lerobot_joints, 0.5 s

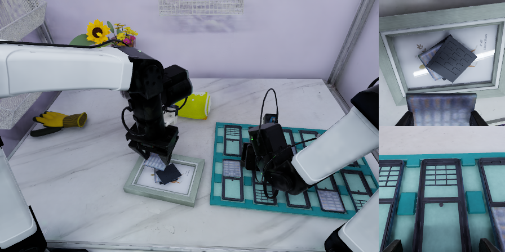R joints 31 90 19 31 28 24, 317 -206 26, 81 -7 -59, -10 -100 -2, 69. L joints -45 101 79 -68 0 -27, 224 75 104, -1 -1 -100, -31 -95 1, 51. Camera -148 -32 558, 73 5 -68, 5 -100 -2
{"right_j1.pos": 31.0, "right_j2.pos": 90.0, "right_j3.pos": 18.6, "right_j4.pos": 30.7, "right_j5.pos": 28.1, "right_j6.pos": 23.6, "right_grip.pos": 72, "left_j1.pos": -45.1, "left_j2.pos": 101.0, "left_j3.pos": 79.0, "left_j4.pos": -67.9, "left_j5.pos": 0.0, "left_j6.pos": -27.4, "left_grip.pos": 54}

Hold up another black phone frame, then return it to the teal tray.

{"right_j1.pos": 30.6, "right_j2.pos": 91.2, "right_j3.pos": 18.6, "right_j4.pos": 31.4, "right_j5.pos": 27.1, "right_j6.pos": 22.5, "right_grip.pos": 73, "left_j1.pos": -45.1, "left_j2.pos": 101.0, "left_j3.pos": 79.0, "left_j4.pos": -67.9, "left_j5.pos": 0.0, "left_j6.pos": -27.4, "left_grip.pos": 50}
